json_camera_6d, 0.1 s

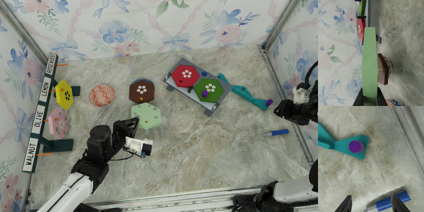R 499 31 832, -3 11 99, 93 38 -2, 52. L -84 59 749, 51 -52 68, -18 71 68, 15. Camera 853, -2 -47 -88
{"right": {"position": [0.499, 0.031, 0.832], "rotation": [0.379, -0.919, 0.107, 0.925, 0.379, -0.016], "gripper": 0.052}, "left": {"position": [-0.084, 0.059, 0.749], "rotation": [0.839, 0.470, -0.273, -0.177, 0.711, 0.680], "gripper": 0.015}}

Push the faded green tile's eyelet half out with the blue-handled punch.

{"right": {"position": [0.504, 0.032, 0.815], "rotation": [0.592, -0.799, 0.106, 0.805, 0.579, -0.128], "gripper": 0.053}, "left": {"position": [-0.084, 0.059, 0.749], "rotation": [0.840, 0.469, -0.273, -0.176, 0.712, 0.680], "gripper": 0.000}}
